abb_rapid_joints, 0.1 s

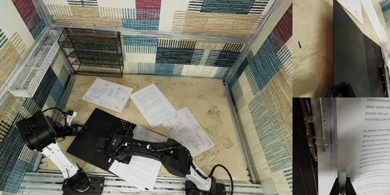R joints 76 130 107 -66 6 95, 133 120 45, 10 -1 -100, -34 -94 -2, 8. L joints 41 118 58 -48 60 54, 298 374 24, 45 -75 -49, -26 -63 73, 18. Camera -110 11 967, 57 0 -82, 4 -100 3
T_ROB_R: MoveAbsJ [75.9,130.3,107.4,-66.0,6.2,94.6], vmax, fine, tool0;
T_ROB_R: g_MoveTo 8.3;
T_ROB_L: MoveAbsJ [41.3,118.1,57.8,-47.6,59.7,54.0], vmax, fine, tool0;
T_ROB_L: g_MoveTo 18.0;

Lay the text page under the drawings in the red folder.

T_ROB_R: MoveAbsJ [75.9,132.3,108.7,-67.9,6.3,95.1], vmax, fine, tool0;
T_ROB_R: g_MoveTo 0.0;
T_ROB_L: g_MoveTo 13.8;
